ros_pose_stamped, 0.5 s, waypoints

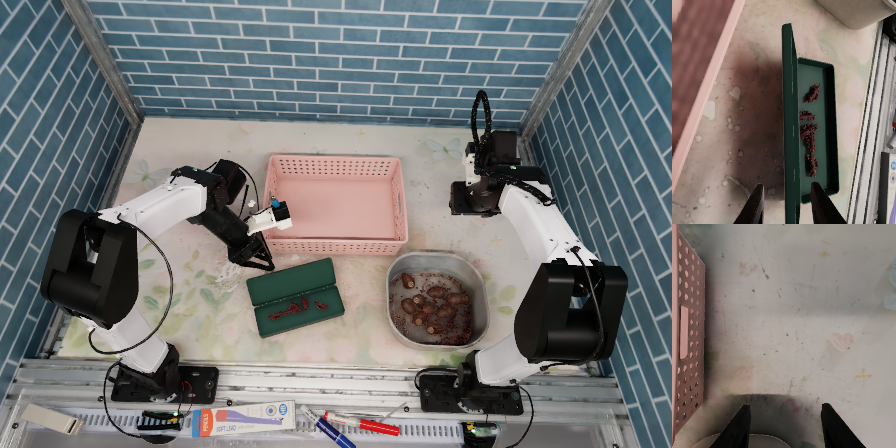R 374 -303 148, 45 2 -89, 4 -100 0, 47. L 237 118 100, -22 -59 -78, -85 -28 45, 32. Camera -143 -18 877, 53 -1 -85, 3 -100 2
right_pose: {position: {x: 0.3739, y: -0.3033, z: 0.1476}, orientation: {x: -0.973, y: -0.020, z: -0.232, w: 0.005}}
right_gripper: {position: 0.0473}
left_pose: {position: {x: 0.2375, y: 0.1180, z: 0.0998}, orientation: {x: 0.797, y: -0.504, z: 0.067, w: 0.326}}
left_gripper: {position: 0.0320}

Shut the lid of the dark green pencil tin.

right_pose: {position: {x: 0.3738, y: -0.3033, z: 0.1476}, orientation: {x: -0.972, y: -0.020, z: -0.232, w: 0.005}}
right_gripper: {position: 0.0475}
left_pose: {position: {x: 0.2181, y: 0.1116, z: 0.0543}, orientation: {x: 0.799, y: -0.502, z: 0.069, w: 0.325}}
left_gripper: {position: 0.0143}
